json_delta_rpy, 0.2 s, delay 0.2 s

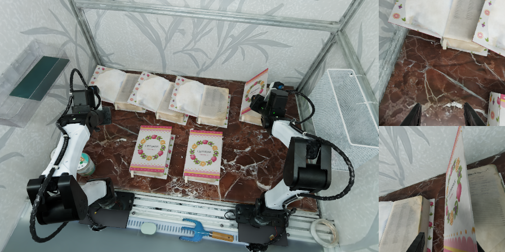R 468 -286 166, 86 12 -49, -10 -91 -40, 44. L 300 370 183, 64 14 -76, 22 -98 0, 45. Camera -183 -19 918, 54 3 -84, 9 -100 2

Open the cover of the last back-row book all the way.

{"right": {"position": {"x": 2.5, "y": 19.7, "z": 3.1}, "rotation": {"roll": -7.7, "pitch": 1.5, "yaw": 1.5}}}
